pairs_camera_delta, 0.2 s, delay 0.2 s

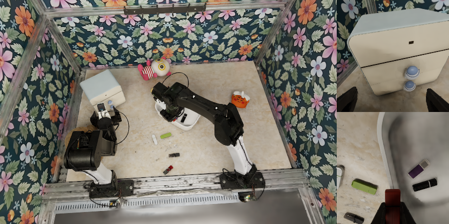R 14 27 1010, -3 42 91, 71 -63 31, 16. L -330 -5 1029, -34 -68 65, 94 -26 22, 92. Camera 994, -1 -49 -87

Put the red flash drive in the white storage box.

R: position x=+42 y=-18 z=+26 rotation rx=+0.4 ry=-7.9 rz=-8.4 grip=-16 | L: position x=+0 y=+0 z=+0
